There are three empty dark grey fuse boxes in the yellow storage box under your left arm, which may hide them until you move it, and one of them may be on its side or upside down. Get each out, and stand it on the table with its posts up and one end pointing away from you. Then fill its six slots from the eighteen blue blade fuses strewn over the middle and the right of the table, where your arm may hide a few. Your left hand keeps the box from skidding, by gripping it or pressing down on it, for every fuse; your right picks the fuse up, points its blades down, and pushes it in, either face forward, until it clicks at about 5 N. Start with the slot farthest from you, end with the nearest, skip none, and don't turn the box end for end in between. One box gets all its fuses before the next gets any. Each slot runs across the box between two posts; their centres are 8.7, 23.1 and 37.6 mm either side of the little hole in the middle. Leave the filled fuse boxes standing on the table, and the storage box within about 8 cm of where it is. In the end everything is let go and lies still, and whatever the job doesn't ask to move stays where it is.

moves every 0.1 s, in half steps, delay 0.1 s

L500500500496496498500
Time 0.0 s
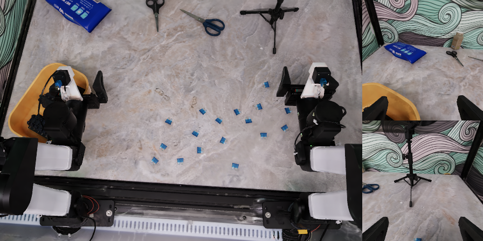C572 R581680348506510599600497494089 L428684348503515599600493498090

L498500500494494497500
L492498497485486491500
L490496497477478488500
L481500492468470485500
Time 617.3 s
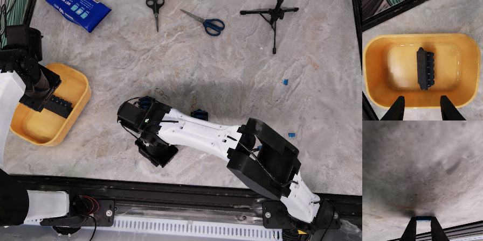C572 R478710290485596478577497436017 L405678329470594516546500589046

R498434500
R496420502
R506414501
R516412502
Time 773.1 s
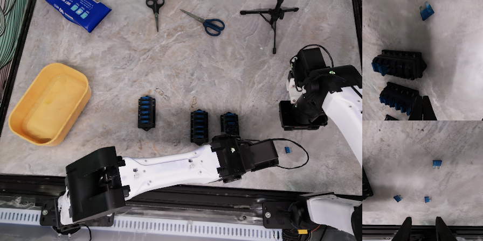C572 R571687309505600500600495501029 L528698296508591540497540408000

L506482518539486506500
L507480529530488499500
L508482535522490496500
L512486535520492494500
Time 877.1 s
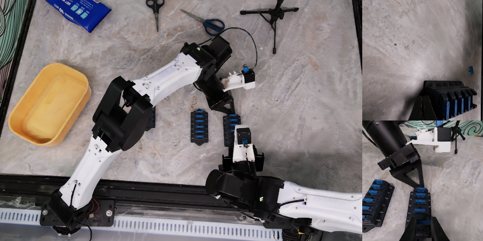C572 R537694305501542591600492503017 L535708327557571459510445417000

R489488515511506513490 L474550499500498518500
R491490513511506513490 L474550499500498518500
R493492511511504513490 L474550499500498518500
R495490511509504511490 L474550499500498518500
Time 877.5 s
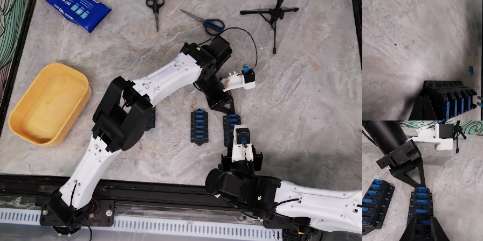C572 R536695305501542591600493502017 L535708327557571459510445417000

R493486511509506511490 L474550499500498518500
R491482511509506511490 L474550499500498518500
R493482511509506511490 L474550499500498518500
R493478511509506513490 L474550499500498518500
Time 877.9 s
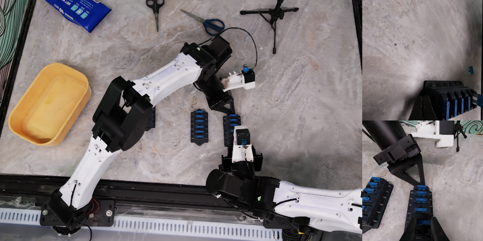C572 R536697305501542591600493502017 L535708327557571459510445417000

R493478511509506513490 L474550499500498518500
R495480511509506509490 L474550499500498518500
R495482509507504507490 L474550499500498518500
R496488504505502506490 L474550499500498518500
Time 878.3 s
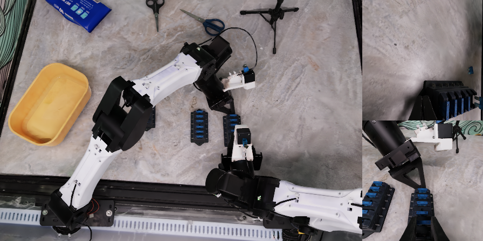C572 R536695306501539592600496501017 L535708327557571459510445417000

R496492502 L474550499500498518500
R496494502 L474550499500498518500
R496496500 L474550499500498518500
R498496500 L474550499500498518500
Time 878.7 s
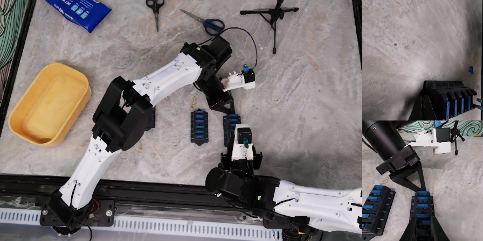C572 R536695307501538593600498500017 L535708327557571459510445417000

L474550499500498518500
L474550499500498518500
L474550499500498518500
L474550499500498518500
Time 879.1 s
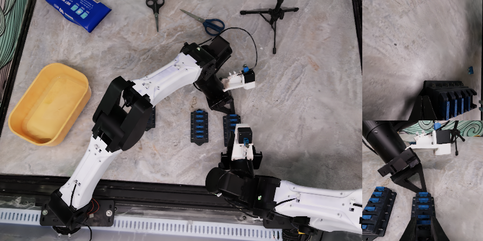C572 R535694307501538593600499500017 L535708327557571459510445417000

L474550499500498518500
R500504500 L474550499500498518500
R498506500 L474550499500498518500
R498510500498500496490 L474550499500498518500
R500514500497500494490 L474550499500498518500
R502516500497500492490 L474550499500498518500
R504518498497500492490 L474550499500498518500
R504518498497500492490 L474550499500498518500
R502520498495500494490 L474550499500498518500
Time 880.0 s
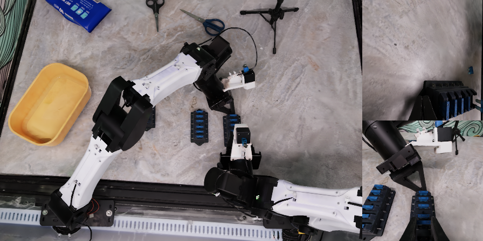C572 R535695307502538592600496500017 L535708327557571459510445417000

R502520500495500494490 L474550499500498518500
R500520500494498497490 L474550499500498518500
R500518498494498499490 L474550499500498518500
R498518498494498499490 L474550499500498518500
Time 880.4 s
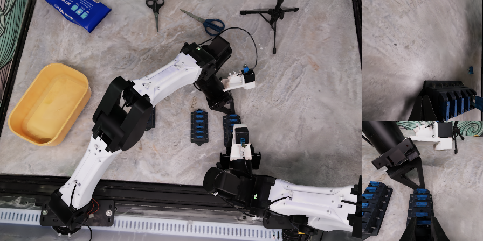C572 R536697307503539592600494499017 L535708327557571459510445417000

R498518496494498499490 L474550499500498518500
R498516496494498499490 L474550499500498518500
R498514496494498501490 L474550499500498518500
R498514498494498501490 L474550499500498518500
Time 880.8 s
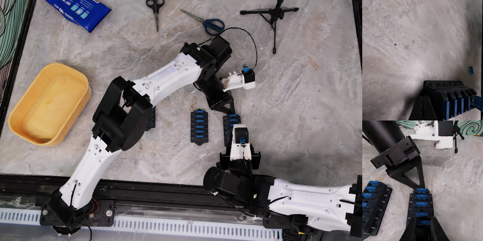C572 R536697307503539592600493499017 L535708327557571459510445417000

R498514498 L474550499500498518500
R498512498 L474550499500498518500
R498508498 L474550499500498518500
R498506498 L474550499500498518500
